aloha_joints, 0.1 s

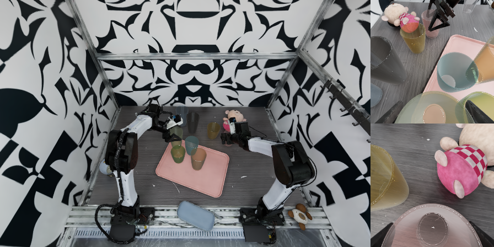R joints 13 100 52 1 0 0, 432 -211 70, 67 15 -73, 22 -98 0, 89. L joints -11 112 85 -43 53 66, 395 97 145, 6 -81 -58, -100 -8 1, 81. Camera -146 61 896, 63 0 -78, 0 -100 0
[-0.193, 1.955, 1.488, -0.750, 0.920, 1.146, 0.90, 0.225, 1.746, 0.909, 0.023, 0.004, 0.000, 0.99]

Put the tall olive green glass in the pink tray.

[-0.194, 1.971, 1.466, -0.715, 0.920, 1.159, 0.83, 0.225, 1.759, 0.947, 0.022, 0.008, 0.008, 1.00]
